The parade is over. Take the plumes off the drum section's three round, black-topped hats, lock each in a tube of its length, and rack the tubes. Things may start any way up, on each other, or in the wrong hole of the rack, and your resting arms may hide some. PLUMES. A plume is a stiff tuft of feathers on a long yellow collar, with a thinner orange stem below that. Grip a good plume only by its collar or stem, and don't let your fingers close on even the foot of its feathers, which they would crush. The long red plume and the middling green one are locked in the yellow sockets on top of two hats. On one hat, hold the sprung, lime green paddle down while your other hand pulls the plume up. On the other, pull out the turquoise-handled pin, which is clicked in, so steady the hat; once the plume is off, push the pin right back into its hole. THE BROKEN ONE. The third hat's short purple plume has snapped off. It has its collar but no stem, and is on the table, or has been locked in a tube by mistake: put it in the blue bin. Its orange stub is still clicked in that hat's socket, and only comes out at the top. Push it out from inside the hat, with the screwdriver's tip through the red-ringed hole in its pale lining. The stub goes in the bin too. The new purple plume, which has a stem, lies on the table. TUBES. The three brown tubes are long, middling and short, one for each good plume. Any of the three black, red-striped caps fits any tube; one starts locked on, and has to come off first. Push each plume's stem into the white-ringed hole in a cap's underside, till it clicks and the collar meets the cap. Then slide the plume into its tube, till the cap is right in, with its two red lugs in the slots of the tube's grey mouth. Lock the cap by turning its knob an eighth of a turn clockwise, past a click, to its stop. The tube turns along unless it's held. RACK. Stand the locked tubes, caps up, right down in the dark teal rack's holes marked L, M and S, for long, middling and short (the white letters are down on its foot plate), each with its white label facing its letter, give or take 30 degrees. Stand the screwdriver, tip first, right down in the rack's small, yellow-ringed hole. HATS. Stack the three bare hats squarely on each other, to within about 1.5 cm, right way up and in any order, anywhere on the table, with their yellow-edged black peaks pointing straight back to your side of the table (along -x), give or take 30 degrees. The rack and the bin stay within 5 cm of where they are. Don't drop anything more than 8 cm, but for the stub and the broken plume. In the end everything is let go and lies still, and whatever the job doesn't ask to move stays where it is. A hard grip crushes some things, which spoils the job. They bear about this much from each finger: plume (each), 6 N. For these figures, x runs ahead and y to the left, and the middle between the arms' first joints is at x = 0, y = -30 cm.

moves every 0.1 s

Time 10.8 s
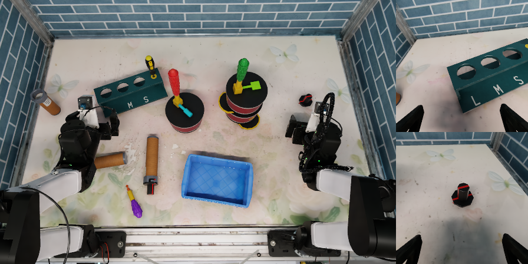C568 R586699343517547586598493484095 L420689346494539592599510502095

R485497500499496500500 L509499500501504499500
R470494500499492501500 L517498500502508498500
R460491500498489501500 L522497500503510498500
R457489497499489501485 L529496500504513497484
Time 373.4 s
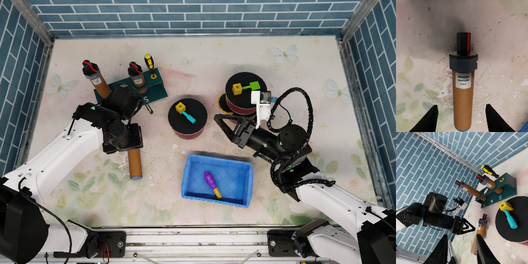C568 R510657325415501552528585544034 L446693318497599512598500521059

L504507490487503497500
L504506491491502497500
L504507493494502497500
L504507494494501498500
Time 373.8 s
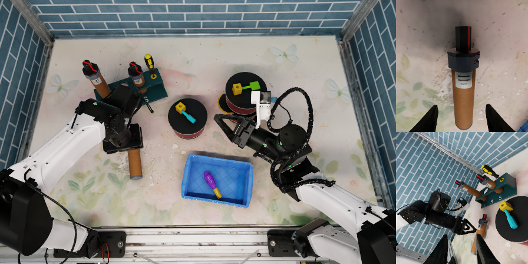C568 R510657325415501552528585544034 L446695318498600507598501519059

L503506494495501498500
L503505494495501498500
L503505494495501498500
L503505493495501498500
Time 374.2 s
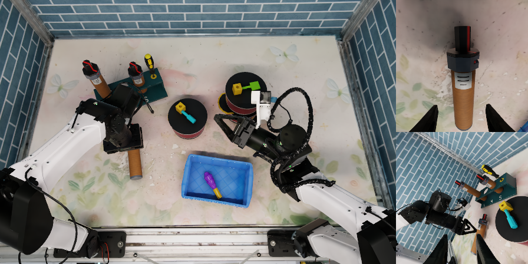C568 R510657325415501552528585544034 L446695318498600506598501519059

L503505493495500498500
L502504494496500499500
L501503495496500499500
L500501496
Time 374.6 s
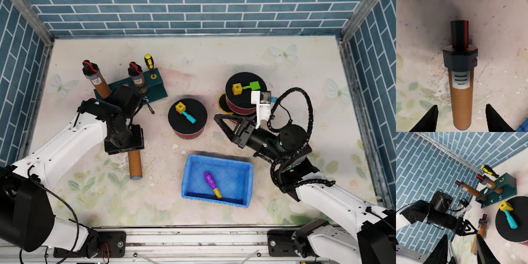C568 R510657325415501552528585544034 L447696317500600503598500518059

L499500497
hold
hold
hold
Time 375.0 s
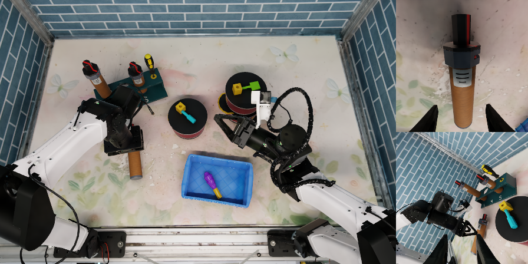C568 R510657325415501552528585544034 L446697316500600501598500518059

L501499501
L501498502
L500499502
L501499502
L501499502
L501499502
L500499502
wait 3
L501508501
L501515501
L501516500
L500520497
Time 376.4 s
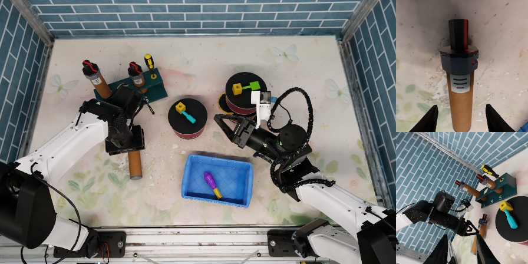C568 R510657325415501552528585544034 L447699317500600502598499518059

L500520497500500500500
L500520497
L500518497
L500516498
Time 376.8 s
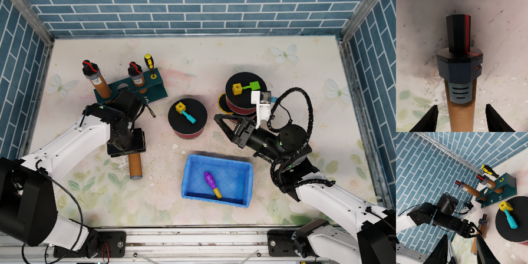C568 R510657325415501552528585544034 L447703317500600503598499518059

L500515498
L500515497
L500514496
L500512495
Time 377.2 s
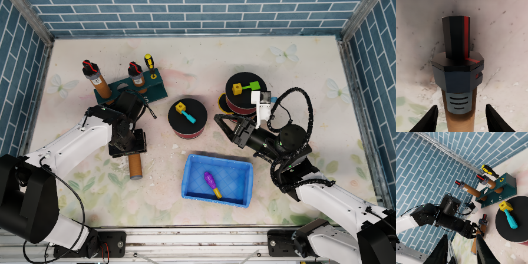C568 R510657325415501552528585544034 L447705317501600504598499518059

L499510495
L499509495
L499509495
L499508494
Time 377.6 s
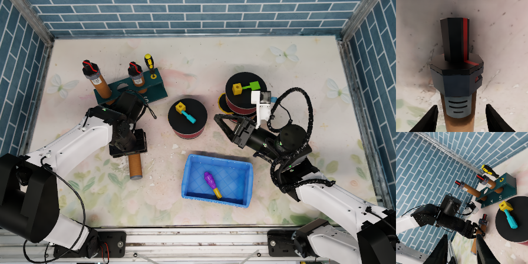C568 R510657325415501552528585544034 L447706318501600504598498518059

L499508493498500500493
L499508493498499500493
L499507493498500500486
L499505495498500500486
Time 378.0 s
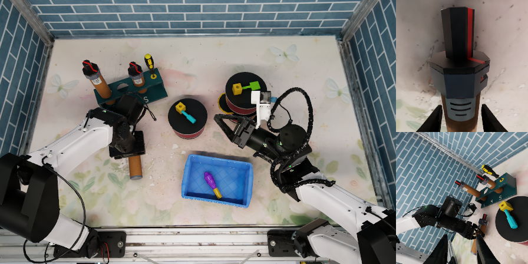C568 R510657325415501552528585544034 L447707316501600503598499518046

L500503498499500500486
L501502499499500500486
L500501499500500500486
L500501499500500500486
